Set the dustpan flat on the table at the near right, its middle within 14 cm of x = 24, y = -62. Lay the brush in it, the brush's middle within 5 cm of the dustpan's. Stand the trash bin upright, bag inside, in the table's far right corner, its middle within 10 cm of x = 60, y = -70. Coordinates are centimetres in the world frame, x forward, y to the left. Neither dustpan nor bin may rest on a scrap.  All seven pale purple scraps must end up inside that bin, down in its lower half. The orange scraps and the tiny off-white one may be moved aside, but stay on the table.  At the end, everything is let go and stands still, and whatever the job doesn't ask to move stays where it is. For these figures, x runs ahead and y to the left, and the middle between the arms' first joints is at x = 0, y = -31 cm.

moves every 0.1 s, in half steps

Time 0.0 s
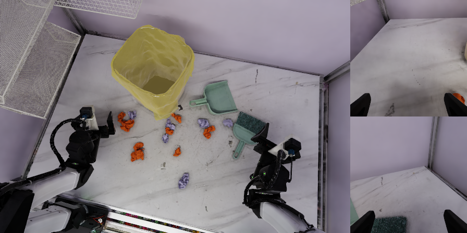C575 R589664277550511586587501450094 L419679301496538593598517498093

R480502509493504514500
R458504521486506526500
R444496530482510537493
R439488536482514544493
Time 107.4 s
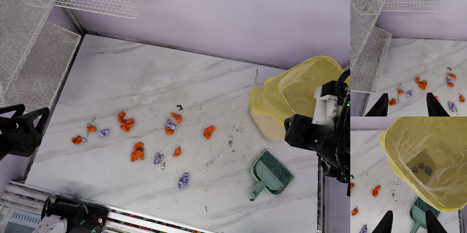C575 R575621275511585552598499481045 L420598280516555582597505478046

R442506475508504498500
R443512479506506499500
R446520480504506499500
R448526480502506501500
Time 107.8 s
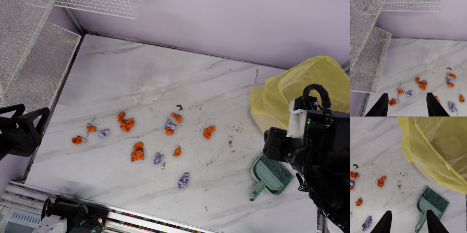C575 R563626269509587548599498484046 L420598280516555582597505478046

R450528480502506501500
R452528479504506501500
R448530480504506501505
R448532480504506501505
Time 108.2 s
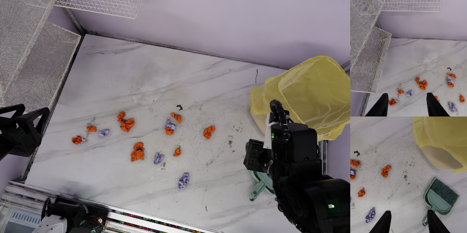C575 R554634262507590543599498486050 L420598280516555582597505478046

R448532482502506501500
R448534482502506501500
R448534482502508501500
R448536480502508501500
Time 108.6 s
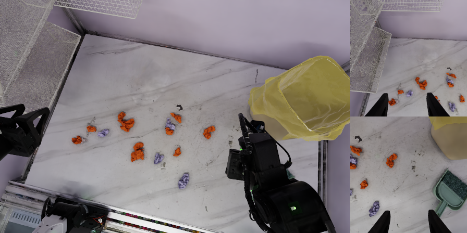C575 R544642257506592538599498489051 L420598280516555582597505478046

R448536480502508501500
R448536480502506501500
R446538480502506501505
R446538480501506504505
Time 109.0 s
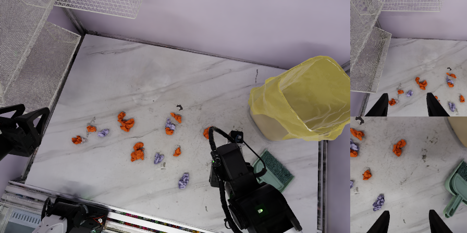C575 R534650251505594534600498491054 L420598280516555582597505478046

R444540481501506504500
R444542481500508502500
R441548480499506502500
R441554480496506501500
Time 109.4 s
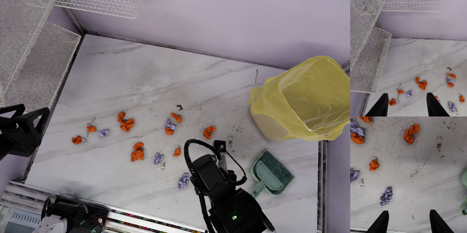C575 R525657245503595531600499493055 L420598280516555582597505478046

R444558481494506501500
R441558480494506501500
R441554480495506503500
R446548480495506503500
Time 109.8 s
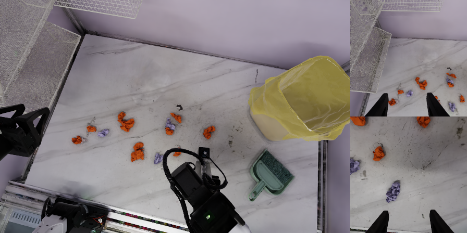C575 R516665240502596527600499494055 L420598280516555582597505478046

R455542484495506503500
R471530493497506503500
R476528494498506500506
R478526495498506500506
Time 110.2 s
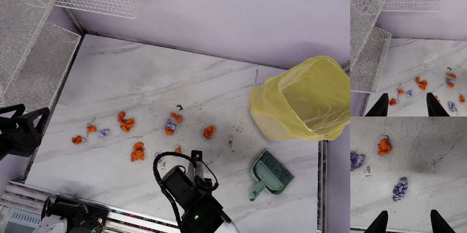C575 R511668238501597525600501494059 L420598280516555582597505478046

R477528491
R482526492498504499500
R484524494
R484522496498504499500
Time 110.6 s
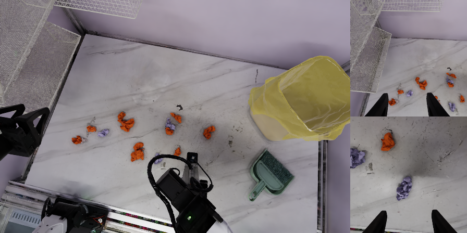C575 R508671237501597524600501494060 L420598280516555582597505478046

R486524493
R486522493496502499500
R490520494
R493516498
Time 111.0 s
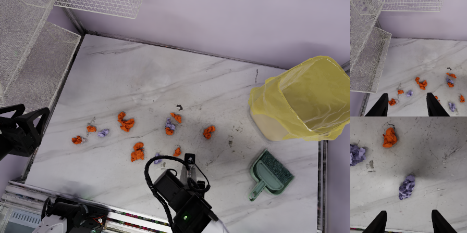C575 R507672236500597523600501494060 L420598280516555582597505478046

R496512499
R498512500
R498512500
R498512500
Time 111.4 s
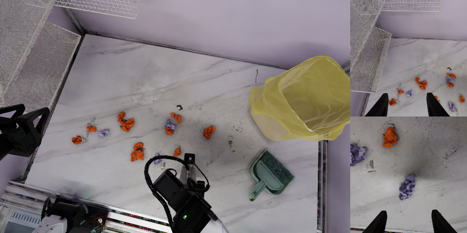C575 R507673236500598522600501494060 L420598280516555582597505478046

R498510500
R498506500
hold
hold
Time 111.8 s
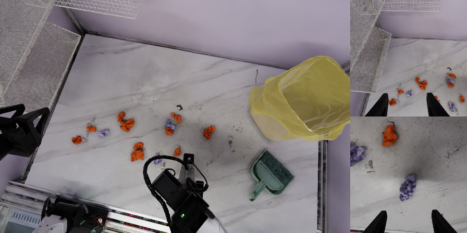C575 R506674236501598522600501493060 L420598280516555582597505478046

hold
hold
R501522504
R500544506501500498500
R500558508
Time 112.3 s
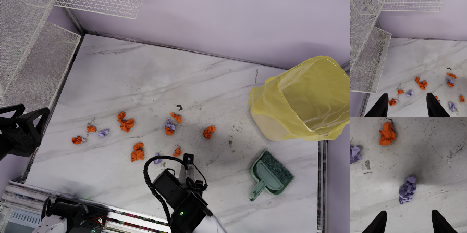C575 R506678236502598521600499493060 L420598280516555582597505478046

R499558513
R494546516507502502500
R494538518507502504500
R496536517507502502500
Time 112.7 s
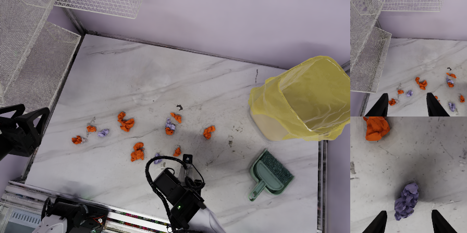C575 R506687236503598521600499493060 L420598280516555582597505478046

R496538517
R498526515
R499512513
R500500510
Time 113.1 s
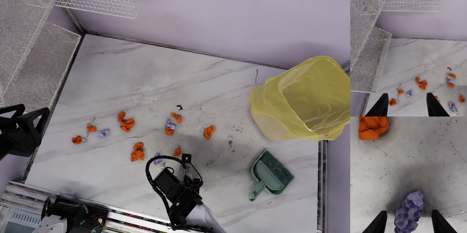C575 R506691237502598522600499493060 L420598280516555582597505478046

R502498510
R506498507502500501495
R505498505502500500495
R505498503502500500491
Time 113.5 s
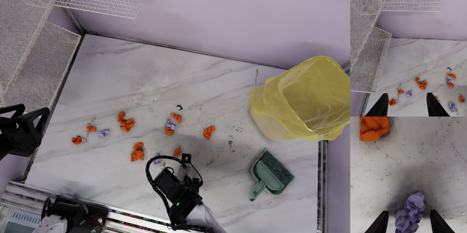C575 R505691237502597522600500493055 L420598280516555582597505478046

R503494503502500500491
R501496504500500500491
R500496502500500502491
R500496502500500502491
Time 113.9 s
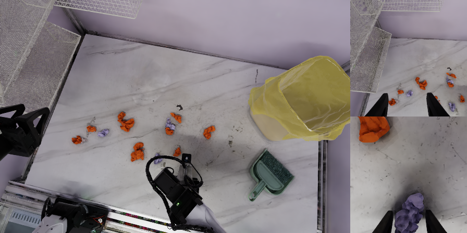C575 R506691237502597523600499493041 L420598280516555582597505478046

R500496502500500502491
R500496502500500502491
R498496500500500502491
R498496500500500502491
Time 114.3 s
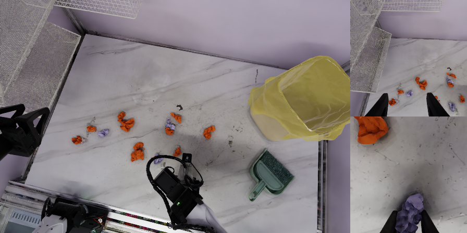C575 R506691238502597523600499492028 L420598280516555582597505478046

R498496500500498502491
R498496500500498502491
R498496500500500500491
R500500498500500500495
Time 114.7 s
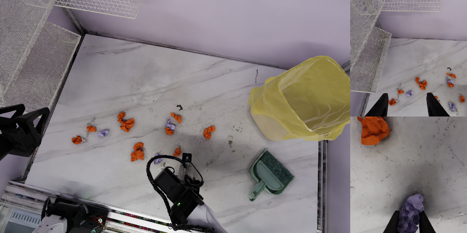C575 R506691238502597523600500493024 L420598280516555582597505478046

R500500498500500500495
R499468494500500500495
R498436492500500500506
R495406489
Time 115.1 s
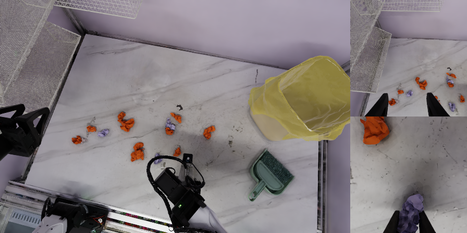C575 R506686237502597523600500493024 L420598280516555582597505478046

R492390492
R496422491
R502462485495500495500
R504494484494500493500
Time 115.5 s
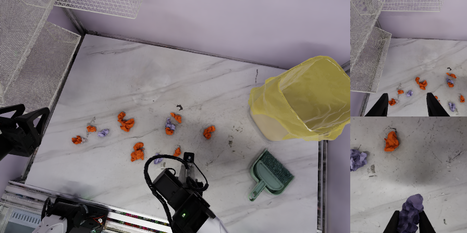C575 R506675237500597524600501493024 L420598280516555582597505478046

R499500488495500495500
R493498496
R491498496
R490498500
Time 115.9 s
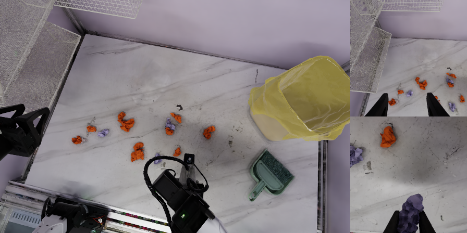C575 R506674236502597523600500493024 L420598280516555582597505478046

R492500502
R496504501
R500506500
R500504500
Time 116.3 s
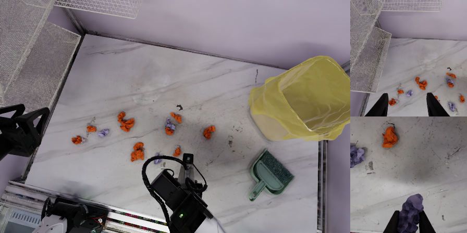C575 R506674236502597523600500492024 L420598280516555582597505478046

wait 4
R531472519506502499500
R565444537512504499500
R592418554516506498500
R609398564522506497500
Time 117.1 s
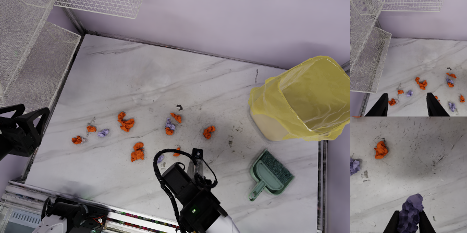C575 R514668241503597526599500488024 L420598280516555582597505478046

R608394562523502494500
R609402557521500493500
R610408553518498491500
R610406553520498491500
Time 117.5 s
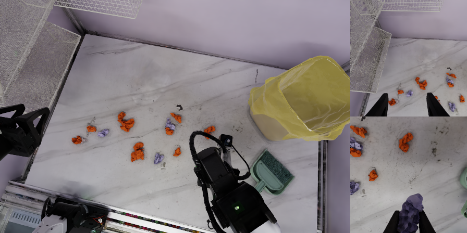C575 R530654252505594535598501482024 L420598280516555582597505478046

R608404554520496491500
R606402554520496491500
R606402554520498491500
R603404551520496491500
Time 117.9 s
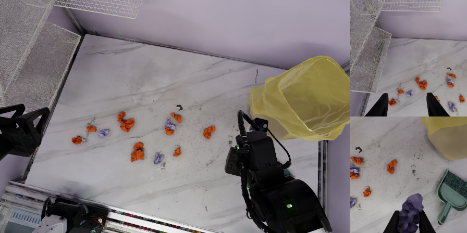C575 R547639261509589544598500479024 L420598280516555582597505478046

R599408550518496491500
R595414553517496492500
R590426554515496494500
R585438551513494495500
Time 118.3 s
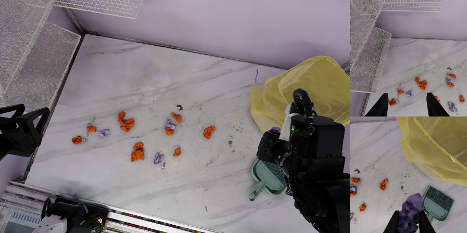C575 R563625270514584552597500475024 L420598280516555582597505478046

R575450545511494495500
R568456543512494497500
R566464543510494498500
R569468545508496498500
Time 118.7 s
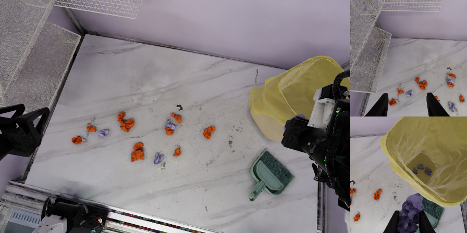C575 R576619276516582555596499474024 L420598280516555582597505478046

R571474546508496498500
R571480546506496499500
R571486544506496499500
R572490548506496499500
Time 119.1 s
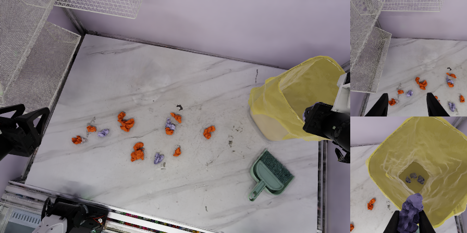C575 R588617283517581556596499472024 L420598280516555582597505478046

R568502549506498499500
R564514552
R554532552500496500500
R546542554496496501500
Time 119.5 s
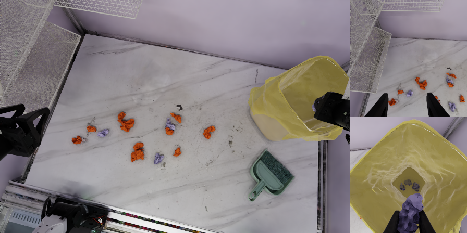C575 R597621291518582554596499470024 L420598280516555582597505478046

R534552553494494501500
R524560548495496503500
R521564542493496504500
R521562544495496503500
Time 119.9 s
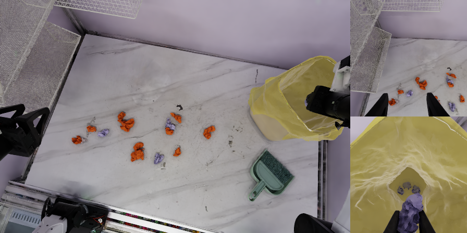C575 R600633298515586548596499471024 L420598280516555582597505478046

R520564540495496503500
R515572529491498504500
R511572512487498505500
R509574502483498508500
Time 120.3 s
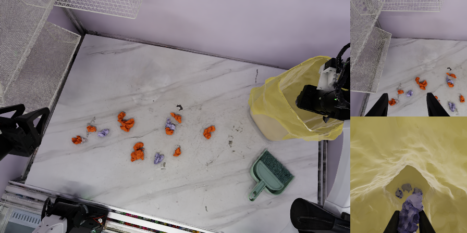C575 R601645302513590541596499472024 L420598280516555582597505478046

R504578493482498509500
R501586485478498510500
R491590482476496520500
R485596479477496531500
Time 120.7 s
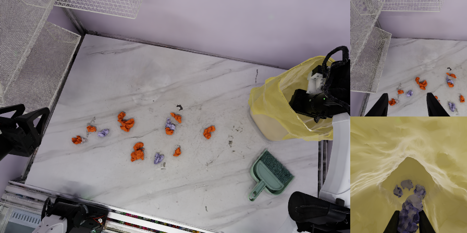C575 R600657301507595530596501472024 L420598280516555582597505478046

R479596481478496536500
R479582482482496537500
R483554488491496529500
R484540494498496525500
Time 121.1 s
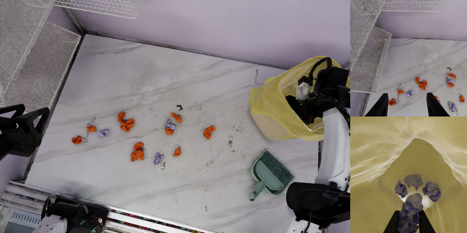C575 R598670298493598520595513472024 L420598280516555582597505478046

R487530499503496520500
R489536499503498520500
R496526499503498514500
R499520502505498513500
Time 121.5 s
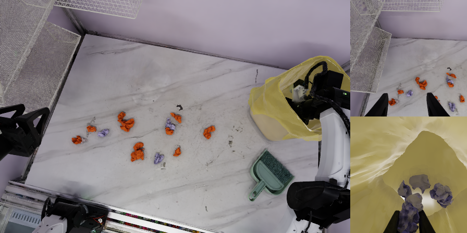C575 R596675298486597520594519472024 L420598280516555582597505478046

R499518502507498511500
R498520500505498511500
R498522499505498511500
R500514502507498511500
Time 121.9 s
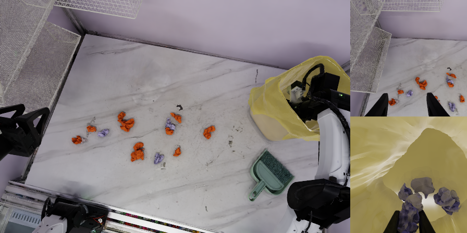C575 R595678299483596520593522472024 L420598280516555582597505478046

R500516500507498511500
R502508500506498509500
R502504500506498507500
R502496500506498507500
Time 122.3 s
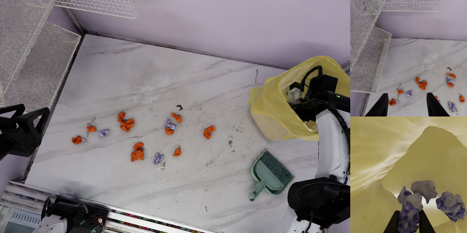C575 R595680299481596521593524472024 L420598280516555582597505478046

R501496498504498507518
R503496495503498505518
R503498495503498505511
R503498495
